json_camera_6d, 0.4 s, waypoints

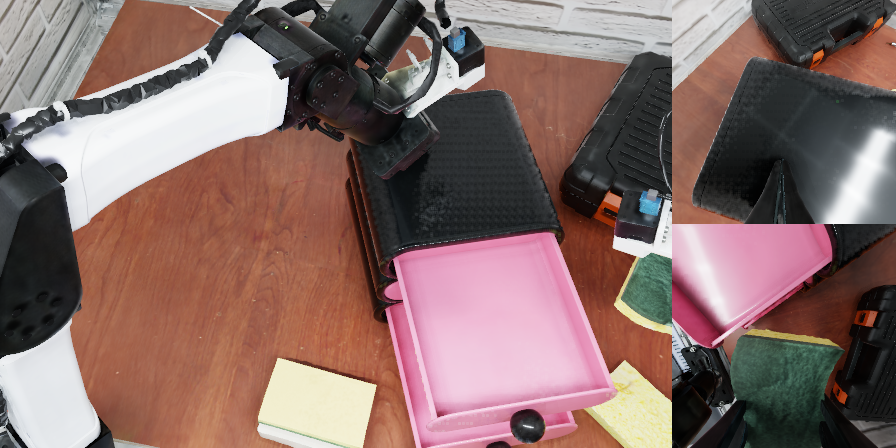R 319 69 607, -16 42 89, 42 -79 45, 53. L 89 -85 724, 55 19 81, 44 76 -48, 0. Camera 766, 1 -54 -84
{"right": {"position": [0.319, 0.069, 0.607], "rotation": [-0.895, -0.442, 0.050, 0.416, -0.792, 0.446], "gripper": 0.053}, "left": {"position": [0.089, -0.085, 0.724], "rotation": [0.711, -0.619, -0.333, 0.438, 0.761, -0.478], "gripper": 0.000}}

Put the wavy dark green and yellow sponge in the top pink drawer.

{"right": {"position": [0.205, 0.043, 0.594], "rotation": [-0.979, -0.082, -0.184, -0.020, -0.869, 0.494], "gripper": 0.014}, "left": {"position": [0.086, -0.077, 0.732], "rotation": [0.730, -0.615, -0.299, 0.440, 0.757, -0.483], "gripper": 0.000}}
